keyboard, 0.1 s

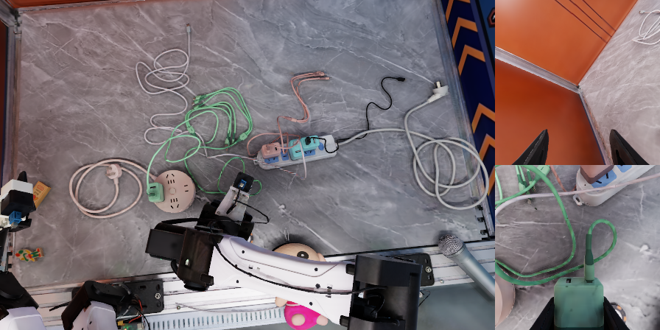R -29 693 29, 16 89 43, 92 3 -40, 39. L -419 536 84, -6 22 97, 56 81 -15, 59. Camera 768, 0 98 18, 100 0 0

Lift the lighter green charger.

R> r3 i2 q3 j1 x39
